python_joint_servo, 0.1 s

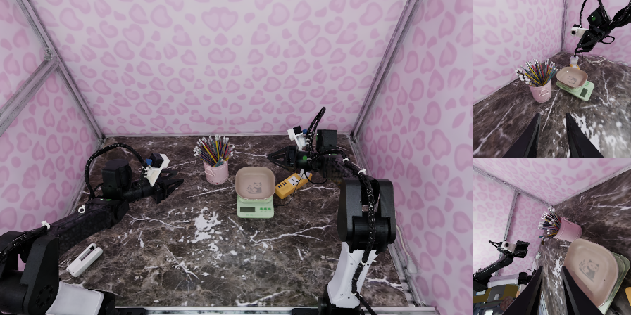R joints -3 110 75 -11 -67 22, 450 -171 190, 32 91 -27, 31 -37 -88, 28. L joints -8 82 41 17 43 18, 368 137 194, 56 -77 -30, -81 -59 0, 38. Camera -132 -66 886, 64 2 -76, 1 -100 -2
right.servo_j([-0.057, 1.913, 1.302, -0.185, -1.172, 0.383])
right.gripper.move(0.028)
left.servo_j([-0.148, 1.433, 0.715, 0.288, 0.749, 0.316])
left.gripper.move(0.038)

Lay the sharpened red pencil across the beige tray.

right.servo_j([-0.008, 2.086, 1.442, -0.011, -1.252, 0.308])
right.gripper.move(0.024)
left.servo_j([-0.148, 1.433, 0.715, 0.287, 0.748, 0.316])
